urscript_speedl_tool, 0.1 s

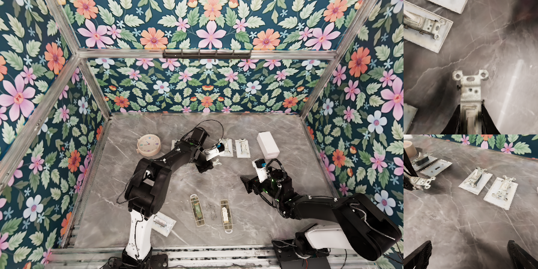R 234 845 436, -45 48 75, 86 1 51, 91. L 52 858 486, 49 86 16, 39 -5 -92, 20. Camera 923, 1 79 61, 100 -2 0

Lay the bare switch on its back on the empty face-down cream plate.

speedl(in_tool([0.000, 0.000, 0.000, 0.00, 0.00, 0.00]), a=5) # right
rq_move(1) # right
speedl(in_tool([0.007, -0.103, 0.003, 0.38, -0.01, -0.60]), a=5) # left
rq_move(255) # left
